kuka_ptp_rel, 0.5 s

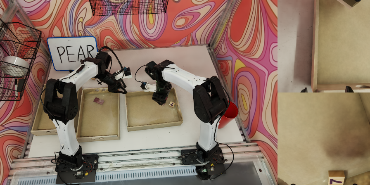R joints 32 111 86 -71 4 -30, 291 -137 77, -5 -11 -99, 88 -47 1, 58. L joints -19 116 90 -55 39 60, 350 68 103, -11 -64 -76, -98 -7 19, 39. Camera -136 -4 870, 51 -1 -86, -5 -100 -2

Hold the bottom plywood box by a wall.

R: PTP_REL {A1 -0.01, A2 1.90, A3 -5.14, A4 5.26, A5 0.03, A6 0.65}
R: GRIP(57.7)
L: PTP_REL {A1 -0.12, A2 1.78, A3 -0.26, A4 -1.37, A5 -0.71, A6 -1.24}
L: GRIP(39.7)
